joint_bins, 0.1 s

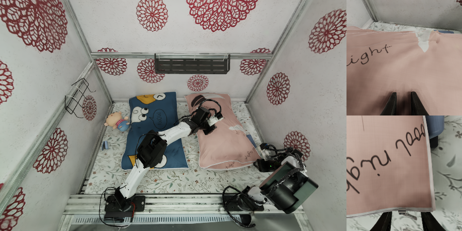R joints -52 78 39 -42 -24 -56, 193 -445 56, 43 12 -90, 11 -99 -8, 41. L joints -47 133 110 -13 15 18, 399 -198 153, 34 -76 -55, -94 -33 -12, 20. Camera -127 64 892, 64 -1 -77, -1 -100 1

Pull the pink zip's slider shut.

128 128 128 128 128 128 98 128 128 128 128 128 128 54
